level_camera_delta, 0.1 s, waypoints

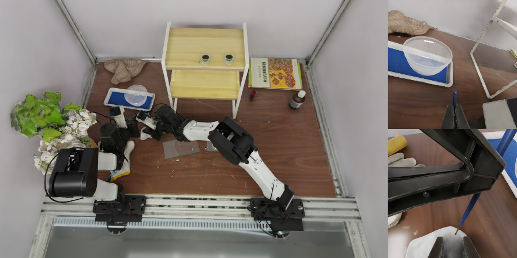R -236 931 482, -82 53 23, 27 1 96, 23. L -268 858 498, 28 30 91, 93 -33 -17, 2. Camera 949, -2 89 46, 100 2 0

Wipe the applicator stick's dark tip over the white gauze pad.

R504465490499501499499 L498498502499502501498
